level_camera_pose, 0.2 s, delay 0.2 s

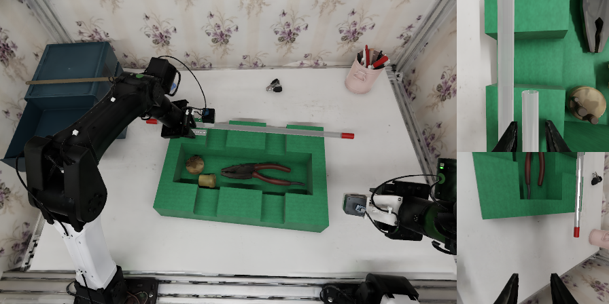R 277 545 172, -19 84 51, 14 -49 86, 32. L -132 650 418, 39 91 12, -9 16 -98, 26. Camera 748, -4 88 47, 100 4 0
R569636293481584551514451586032 L467662354539591512491516402026

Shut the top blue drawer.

L458648346544587522510520402025
